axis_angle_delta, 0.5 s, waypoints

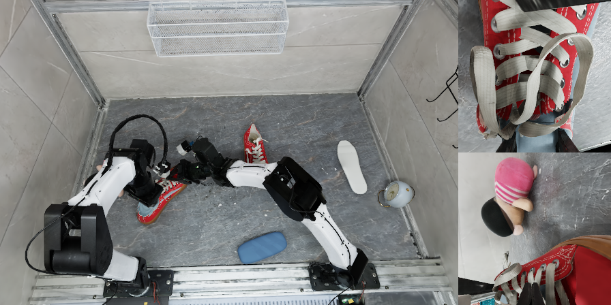R 324 232 66, 1 92 -40, 18 -39 -90, 2. L 237 287 74, -6 2 -100, -52 -86 2, 36. Camera -102 36 900, 53 -1 -85, -3 -100 -1

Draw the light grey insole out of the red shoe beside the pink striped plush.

right position: -0.3 -1.0 -2.8; rotation: -0.83 0.50 -0.24 5.1; gripper: 0.3
left position: -1.2 0.5 5.8; rotation: 0.46 0.86 -0.23 3.6; gripper: 2.9
